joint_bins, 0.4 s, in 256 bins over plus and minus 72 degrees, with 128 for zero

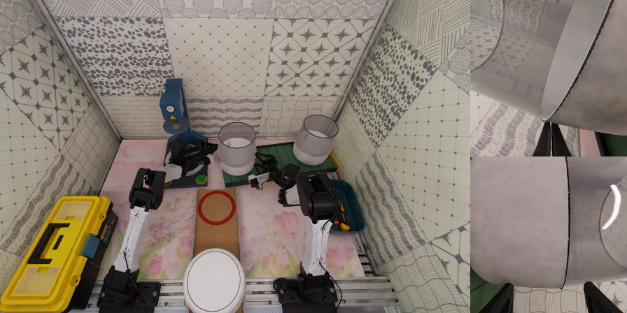R joints 4 123 51 72 -38 -91, 493 -164 122, 74 67 -1, 0 2 100, 74. L joints -14 156 111 53 60 64, 583 18 119, 29 -95 9, -28 -17 -94, 3. Camera -110 -44 889, 63 -2 -77, -2 -100 1

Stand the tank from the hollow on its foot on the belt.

128 132 127 129 128 128 205 128 129 128 121 129 133 10
